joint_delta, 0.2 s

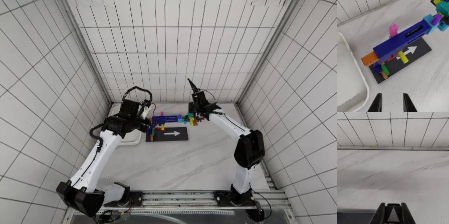R joints 25 109 97 -30 16 18, 500 -110 224, 76 7 -65, 5 -100 -5, 19. L joints -19 73 82 -57 7 5, 313 172 301, 58 -34 -74, -49 -87 2, 21. Camera -120 61 893, 65 0 -76, 0 -100 0

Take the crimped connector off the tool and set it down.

R495514516502491496481 L500500500500500500499
